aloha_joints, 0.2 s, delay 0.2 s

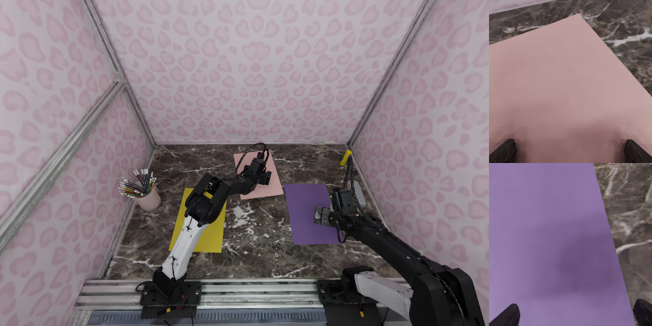R joints 8 62 29 -28 11 17, 256 -297 65, 50 -10 -86, -19 -98 0, 88. L joints -36 138 93 9 -12 -9, 530 -28 15, 75 -28 -60, -34 -94 1, 88. Camera -114 64 847, 65 -2 -76, -1 -100 1
[-0.626, 2.414, 1.617, 0.157, -0.216, -0.159, 0.99, 0.146, 1.083, 0.514, -0.486, 0.187, 0.305, 1.00]

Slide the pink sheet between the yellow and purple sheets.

[-0.693, 2.349, 1.459, 0.093, -0.258, -0.210, 1.00, 0.146, 1.083, 0.514, -0.486, 0.187, 0.305, 1.00]
